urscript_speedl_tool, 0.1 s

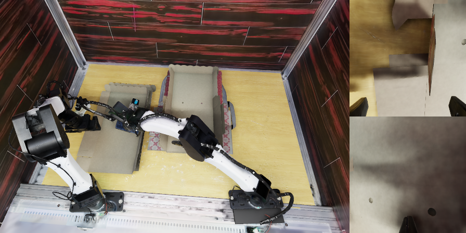R -238 870 512, -38 82 43, 89 46 -7, 0. L -396 847 477, 22 96 15, 98 -21 -5, 89. Camera 889, -1 84 54, 100 1 0

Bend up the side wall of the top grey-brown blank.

speedl(in_tool([0.000, 0.000, 0.000, 0.00, 0.00, 0.00]), a=5) # right
rq_move(255) # right
speedl(in_tool([-0.014, 0.002, 0.036, -0.03, 0.00, -0.03]), a=5) # left
rq_move(0) # left
